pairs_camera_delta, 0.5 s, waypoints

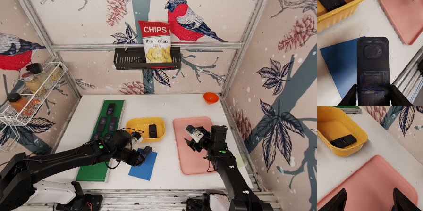R 170 155 803, -47 -20 86, 64 -75 17, 66. L -96 268 765, 59 42 69, 73 8 -68, 46. Camera 847, -1 -68 -74

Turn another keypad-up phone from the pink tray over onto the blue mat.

R: position x=+67 y=+13 z=+33 rotation rx=-18.1 ry=+12.2 rz=+16.0 grip=-1 | L: position x=-4 y=+19 z=+19 rotation rx=+10.7 ry=-10.8 rz=+9.4 grip=-11
